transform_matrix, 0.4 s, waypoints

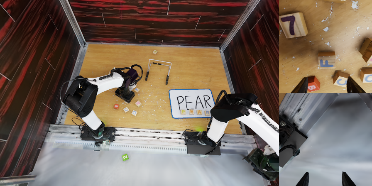R -130 -440 174, 0 0 -100, -75 -67 0, 49. L 216 161 55, 0 2 -100, -51 -86 -1, 54. Camera -173 49 889, 46 3 -89, 5 -100 0
right matrix: 0.666 -0.746 -0.003 -0.130 -0.746 -0.666 -0.004 -0.440 0.002 0.005 -1.000 0.174; gripper: 0.049
left matrix: 0.861 -0.509 -0.005 0.216 -0.509 -0.861 0.017 0.161 -0.013 -0.012 -1.000 0.055; gripper: 0.054

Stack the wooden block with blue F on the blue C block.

right matrix: 0.666 -0.746 -0.002 -0.130 -0.746 -0.666 -0.007 -0.440 0.004 0.006 -1.000 0.175; gripper: 0.050
left matrix: 0.886 -0.463 0.012 0.222 -0.463 -0.886 0.003 0.157 0.009 -0.009 -1.000 0.016; gripper: 0.056
